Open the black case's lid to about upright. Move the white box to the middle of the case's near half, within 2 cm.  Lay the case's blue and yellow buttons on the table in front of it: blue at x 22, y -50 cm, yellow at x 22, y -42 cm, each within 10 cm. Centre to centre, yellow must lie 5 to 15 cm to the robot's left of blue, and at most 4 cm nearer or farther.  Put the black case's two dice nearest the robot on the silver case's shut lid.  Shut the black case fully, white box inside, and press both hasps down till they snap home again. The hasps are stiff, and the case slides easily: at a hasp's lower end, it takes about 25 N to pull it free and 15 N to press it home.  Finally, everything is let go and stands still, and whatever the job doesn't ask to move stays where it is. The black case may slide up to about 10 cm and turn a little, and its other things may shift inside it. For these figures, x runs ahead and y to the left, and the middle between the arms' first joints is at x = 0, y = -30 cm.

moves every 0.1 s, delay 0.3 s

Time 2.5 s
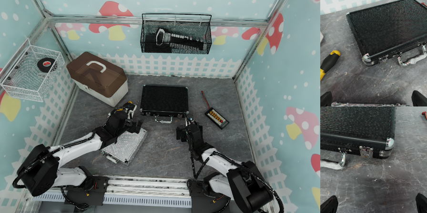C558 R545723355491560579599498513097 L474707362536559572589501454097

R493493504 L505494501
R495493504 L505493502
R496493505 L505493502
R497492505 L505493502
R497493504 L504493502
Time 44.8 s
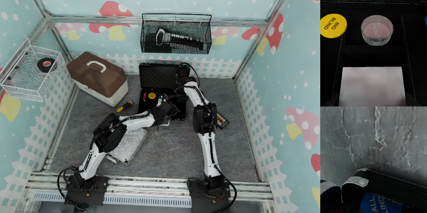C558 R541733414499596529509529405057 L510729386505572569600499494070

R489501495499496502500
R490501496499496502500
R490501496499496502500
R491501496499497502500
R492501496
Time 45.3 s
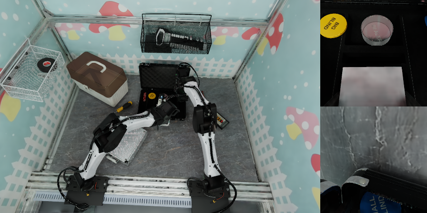C558 R541733414499596529510529405057 L510729386505572569600499494070

R492501496
R493501496
R493501496
R494501496
R494501496
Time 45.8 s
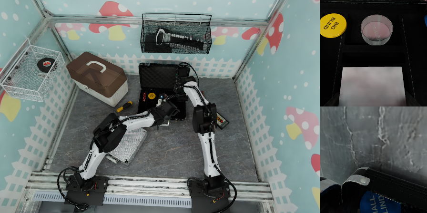C558 R540733414498596529513529405057 L510729386505572569600499494070

R494501496
R494501496
R494501496
R494501496
R494501496
R494501496
R494501496
R495501496
R495501496
R495501496
R495501496
R496501496
R496501496
R496501496
R496501496
R496501496
R497501496
R497501496
R497501496
R499501496
R500501497
R502501497
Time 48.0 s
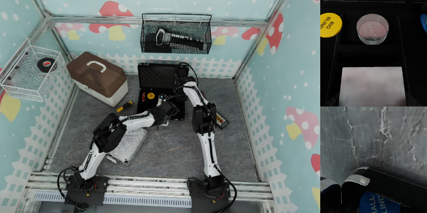C558 R539733414497596529514529405057 L510729386505572569600498494070

R504501498499503499500
R505501498499503499500
R505501498499503499500
R504501498499501499500
R504501498499500499500
R503501498499499499500
R503501498499497499500
R502501499499496499500
R502501499500496499500
R501500499500495500500 L497495501
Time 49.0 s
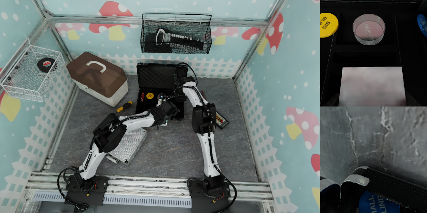C558 R537733414495596529515529406057 L510729386506572569600498494069

R501501499500495500500 L495490502
R502501498499496500500 L495490502
R502501498499497499500 L493490501
R502501499499497499500 L489489502
R503501499499497500500 L489490502
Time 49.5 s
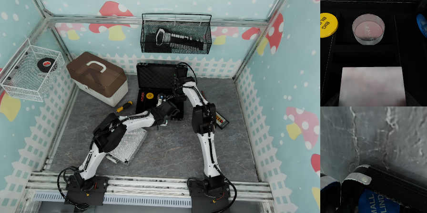C558 R536733414493596529521530407057 L510729386505572569600499494069

R502500500499497500500 L488492502
R502500500500496500500 L490495501
R503500500500497499500 L492495500
R503500501500497499500 L494498499
R503500501500497499500 L494500499
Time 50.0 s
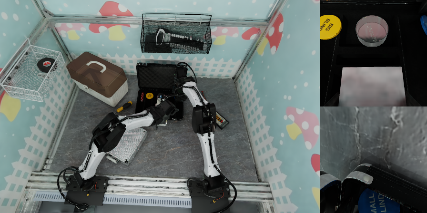C558 R536733414492596528524530407057 L508729387505572569600499494069

R503500501 L494500499
R504500501 L494500498
R504500501 L494500498
R504500501 L493499498
R504500501 L493499498
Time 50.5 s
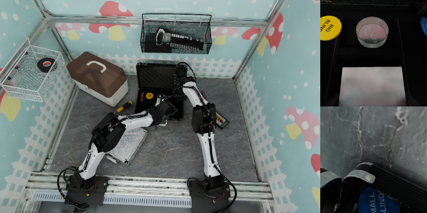C558 R535733414491595528528530409057 L508729387505571570600498494069

R504500501 L494500498
R504500501 L494500498
R504500501 L496500498
R504500501 L498500498
R504500501 L500500498
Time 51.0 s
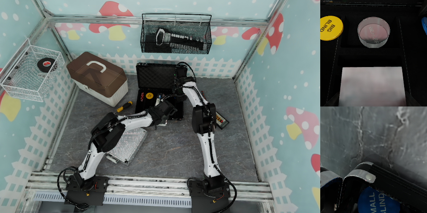C558 R535733414491595528528530409057 L507729388505571570600498494069

R504500501
R504500501
R504500501
R504500501
R503500501500500500495 L501500499500500501523
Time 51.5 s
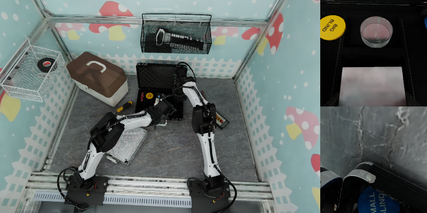C558 R535733414491595528528530409057 L506729387505572569600498494069

R503500501500500500495 L501500499500499501523
R503500501500501500492 L501499500501499500514
R505500501500501498492
R506501502500501498492 L500498502
R506501502501501498492 L500498502
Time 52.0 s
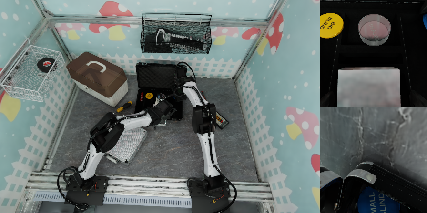C558 R535733414489595528529530409052 L506729387506573569600499493091

R506501502501501498495 L500498502
R506501502501501498495 L500498502
R506501502501501497506 L500498502
R506501501 L500498502
R505501501 L500483502503499498500
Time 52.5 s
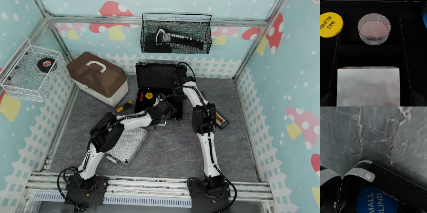C558 R534733413488596527529530409047 L506730387505573569600499493092

R505502501 L501469502504500496500
R505502500 L504455502506501493500
R505480501503501499500 L500443503507501492500
R503459501506501500500 L496440504506501492500
R503444499509501501500 L482464506501501498500
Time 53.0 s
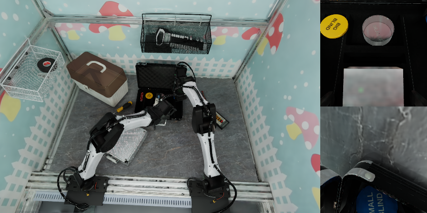C558 R534733413488596527529530409047 L505727387503572570600500495092

R502430498511501502500 L470490510496501503500
R503416498514501502500 L462509512492502507500
R501420506516501503500 L474513506492503506500
R500433507515501503500 L490510499494505503500
R502441498512501502500 L488510499493506503500
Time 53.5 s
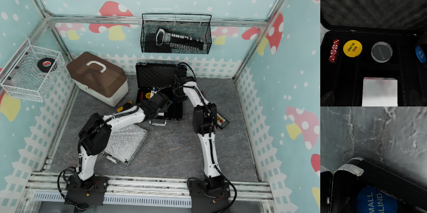C558 R535731410489596525529527408047 L499712390504568573600497498092

R504444488511501502500 L479511502492506505500
R505436484513500502500 L469512505490505506500
R504432482516497501500 L461514511490504507500
R504434483519493500500 L462515513490505507500
R502445486518492499500 L473514511492506505500
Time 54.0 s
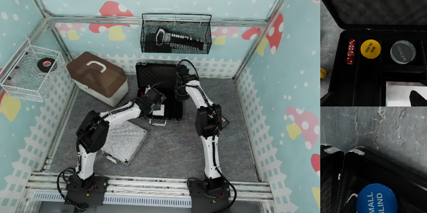C558 R537722403489596526529528408047 L487715394497574567600506498092

R502457483517487496500 L487516513494506503500
R502466481517483493500 L498520516496506500500
R503469475517479491500 L505521516496506499500
R503465477519477491500 L505523514497505499500
R502461481521476491500 L506518511498505498500
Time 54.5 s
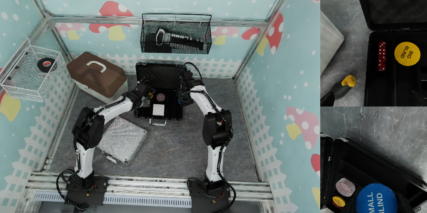C558 R540716390491595528540530413047 L474717400490577562599514498092

R502461483522475492500 L506514509499504497500
R502463483522475491500 L508510508499504497500
R503465482521475491500 L508509507499504497500
R503466482521475491500 L507510506499504497500
R503467481521475491500 L506511505499503497500
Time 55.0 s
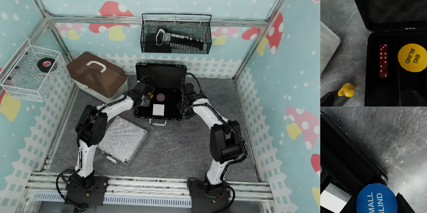C558 R543718372494595531567527431047 L473721403489579561599516497092

R503468481520476492500 L506511504499503497500
R502469481520476492500 L505510503499503497500
R502469481520476492500 L504506502
R502471480520475491500 L503502501
R502472480520475492500 L501502500
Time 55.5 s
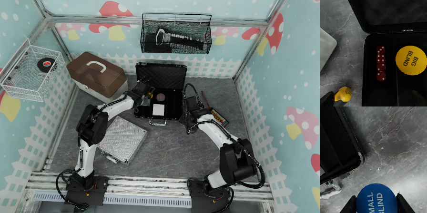C558 R546718357495593536588521457047 L475723404492579561599514494092

R503473480519476492500 L500502499
R502478482518476492500 L499502499
R500482483517476491500 L498503498
R499496485515477491500 L498502498
R498506489514479492500 L498502498
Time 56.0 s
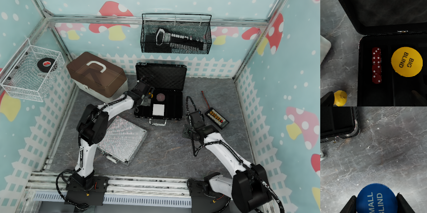C558 R548718343495590542598513484047 L476723405495579561599512493092

R496502498513485496500 L499502498
R493502508514491500500 L498502498
R490500517515495503500 L498502499
R490498519514497504500
R491497519513498504500
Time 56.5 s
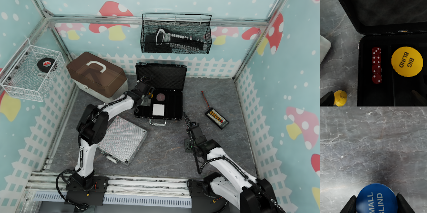C558 R550728331496591542599499512047 L476724404494579561599512493092

R490493519512499505500
R491493518512499505500
R491491517511499505500
R490487518511500505500
R500500500500500500500
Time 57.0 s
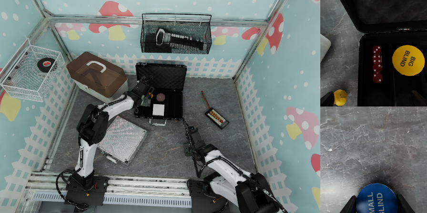C558 R551737330497591542599497514047 L475724404494579560599513493092

R500500500
R501501498
hold
hold
R501499498
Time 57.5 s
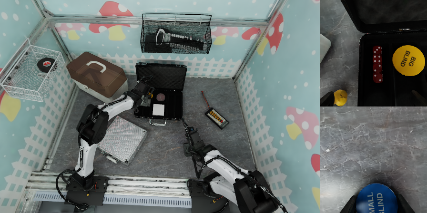C558 R551737330496590543599497514047 L475724404494579560599513493092

R501499498
R501499498
R501499498
R501499498500500500514 L500500500500500500495
R501499498500500500512 L500500500500500500495
R500499498500500500507 L500500500500500500492
R499500497 L500500500500500500492
R499500497 L500500500500500500492
R498500497 L500500500500500500492
R498500497 L500500500500500500492
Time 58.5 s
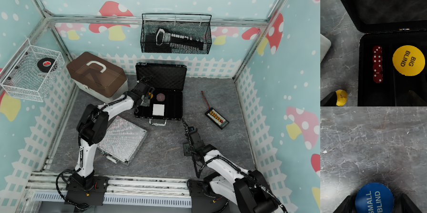C558 R552737331498590543599496514059 L475724404494579560599513493082

R498500497 L500500500500500500492
R498500497 L500500500500500500492
R498500497 L500500500500500500492
R498500497 L500500500500500500492
R498500497 L500500500500500500492
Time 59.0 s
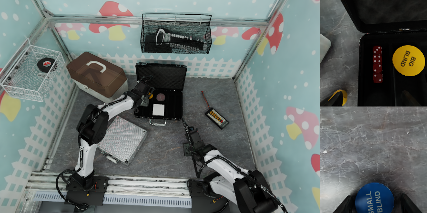C558 R552737331498590543599496514059 L475724404494579560599513493069

R498500497 L500500500500500500492
R498500497 L500500500500500500492
R498500497 L500500500500500500492
R498500497 L500500500500500500492
R498500497 L500500500500500500492
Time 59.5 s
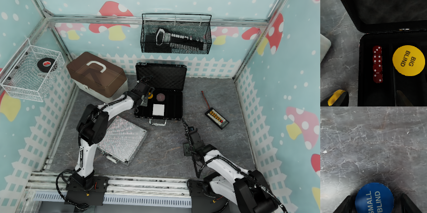C558 R552737331498590543599496514059 L475724404494579560599513493053

R498500497 L500500500500500500492
R498500497 L500500500500500500492
R498500497 L500500500500500500492
R498500497 L500500500500500500492
R498500497 L500500500500500500492
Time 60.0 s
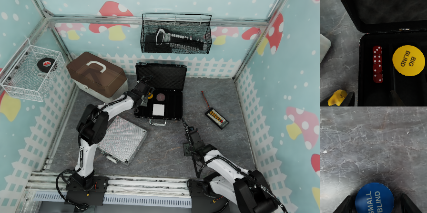C558 R552737331498590543599496514059 L475724404494579560599513493040

R498500497 L500500500500500500492
R498500497 L500500500500500500495
R498500497
R498500497
R499500497
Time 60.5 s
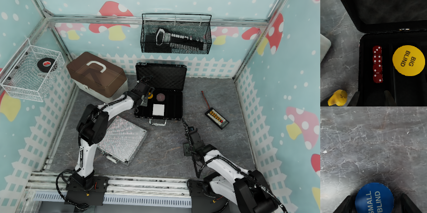C558 R552737331498590543599496514059 L475724404494579560599513493025

R498500497
R498500497
R498500497
R499489497 L501507505500498500500
R498481497 L503513509500497500500
R498475497 L504515513500496500500
R498471498 L504509513501496499500
R495468503503499503500 L503501512503497498500
R491466510506499505500 L502501508502497498500
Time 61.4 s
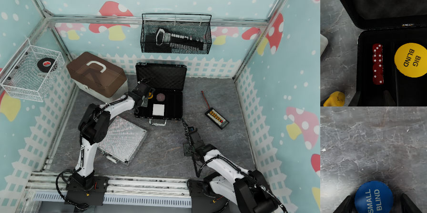C558 R552737329499591540599495514059 L475728405492581559599514493025

R490466513507499506500 L501502507502498499500
R490469513507499506500 L501502506502498499500
R490470513508499506500 L500504506
R490470514509499506500 L500506505
R490469515509500506500 L500509505
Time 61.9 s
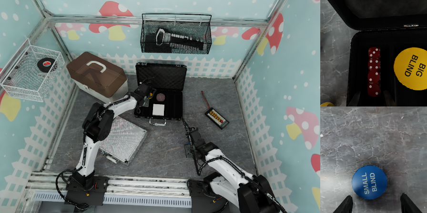C558 R554734326501594534599493514059 L476731407492580559599514495025

R490469516510500506500 L500510504
R489471516510500506500 L500509503
R490474515510500506500 L500509502
R490475515510500506500 L500510501
R490475516510500507500 L500510501
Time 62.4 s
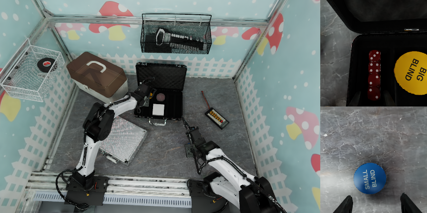C558 R554731325502594533599493515059 L476731408491578561599514496024

R489475516510500507500 L500509501
R490478515509500506500 L500509500
R494487509505500504500 L500509499497499499500
R496495504 L500509497497500499500
R498498502 L500508496497500499500
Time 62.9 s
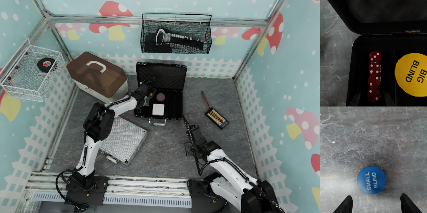C558 R552726328498592540599495514059 L476731409491578562599514497024

R498498502 L499508494497500500500
R499498502 L499508494497500500500
R499499502 L499508494497501500500
R500499502 L499508494497501500500
L499508494497501500500
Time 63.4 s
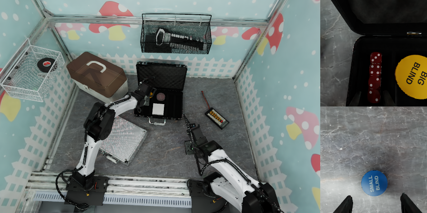C558 R551725329497591540599497515059 L476731410491577563599513498024

L499508494497501500500
L499508494497501500500
L500502496498501500500
L501495497499501499500
L501494497
L502492498498501500500
L502496498
L502499498497501501500
L502500498
L502503498
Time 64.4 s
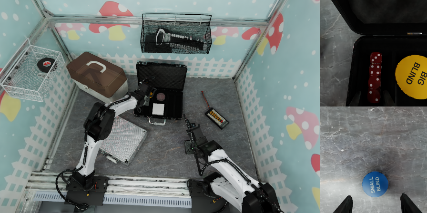C558 R551725329496591541599497515059 L476731410491578562599513498024

L502506498
L502507498
L502507498
L502507498
L502507497
L502507497
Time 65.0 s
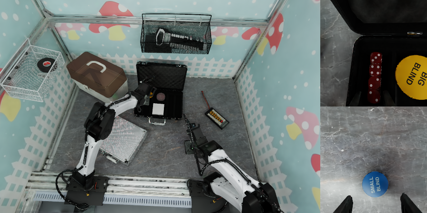C558 R551725329496591541599497515059 L476731411491578561599513498024

L502507497
L502507497
L502507497
L502507497
L502507497
L502507497
L502507497
L502507497
L502507497
L502507497498501501495
L501507498498501500495
L501506498498501501495
L501504497
L501504497
L501503497
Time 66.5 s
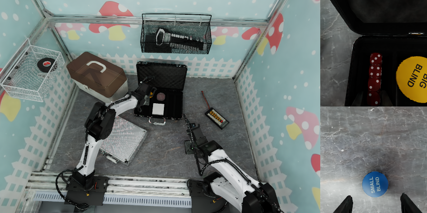C558 R551725329496591541599497515059 L476732411491578562599513498019

L501503497
L501503496
L501503496
L501503496
L501503497
L501503497
L500503497
L500503497
L501503497
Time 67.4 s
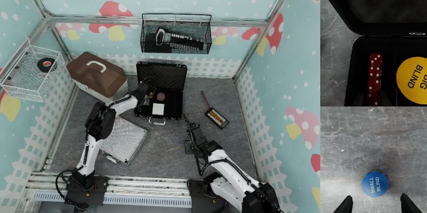C558 R551725329496591541599497515059 L477732411491578561599513498017

L501503497
L501503497
R490498512501496500500 L500503497499501501495
R481495523502492500500 L501503497499501501495
R482495523502493500500 L500503496498501501494
R479495527504491501500 L500503496498501501495
R476494529504490501500 L500502497499501501495
R480497523503491500500 L500502497499501501507
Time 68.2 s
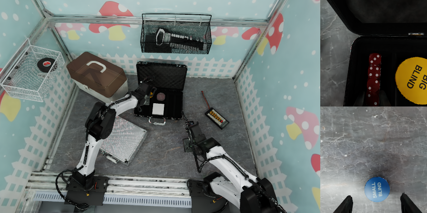C558 R548724335495591541598496519059 L477732411491578561599513498015

R480497523503491501500 L501487497501501499500
R480497520503491501500 L501472498503501498500
R478497523502490500500 L502457498505501497500
R483498517502492500500 L501458498505500497500
R482498517502492501500 L502445495506500497500
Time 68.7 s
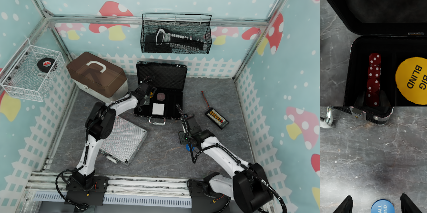C558 R542722344492589544596495528059 L477732411491578561599513498015

R482499517501492501500 L504431494509500496500
R478499521501491500500 L505418493511499495500
R483500515501493500500 L506420500514499494500
R489502507501495500500 L507429507515499493500
R493504501500496500500 L506440510515498494500
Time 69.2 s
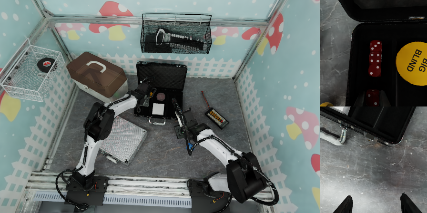C558 R537720352488588546594495535059 L476731406491582556599514495015

R489503508500495500500 L504436502513498494500
R483501515500493500500 L505424495514498494500
R484501514500494501500 L505424497514498493500
R489502507500495501500 L506428503516498493500
R488503508500494501500 L504427500515498493500
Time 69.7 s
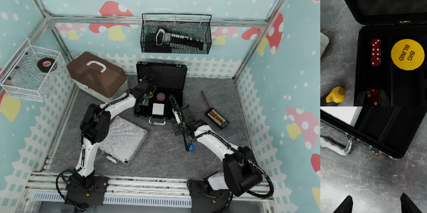C558 R533719357486587546591494540059 L476723402491583555599515494015

R490503507500495500500 L502436501514497494500
R484501515501494500500 L501430490515499493500
R481501520501492500500 L501426481516501491500
R484502516501493500500 L500431486516500491500
R484502515501493500500 L503430490517501490500
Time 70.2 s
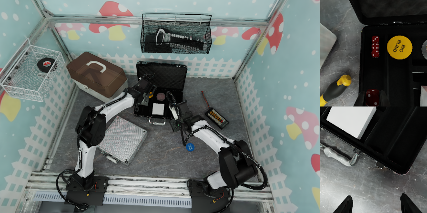C558 R530718361483587547589494545059 L477716399493583556599514493015

R483502516500492500500 L501440485516503490500
R478501523501491500500 L498450473513505490500
R479502522500491500500 L499451473514505490500
R480504520500490500500 L501448476515506489500
R480504520500490500500 L502449476515507489500
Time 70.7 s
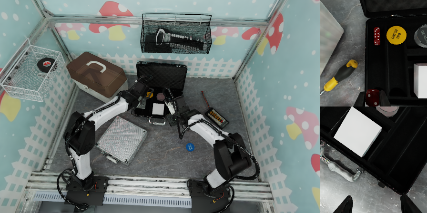C558 R524715371478585549585492552059 L473709385496583556599512489015

R480504520499490500500 L501453475514507489500
R480505521499490499500 L500454473514508489500
R480505521499489499500 L501455472515508489500
R482507518498490499500 L501456475515507489500
R482508517498490499500 L502457474514508488500
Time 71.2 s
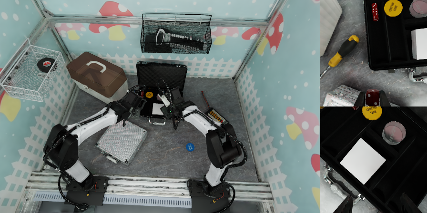C558 R516713381473583549579490560059 L469707371503584555598508481015

R481509518498490498500 L501460474513508488500
R483510517498490498500 L501463475513507489500
R482511519497490498500 L502470474511507490500
R482513519497490498500 L502477472509508491500
R485513516497492499500 L502480477508507492500
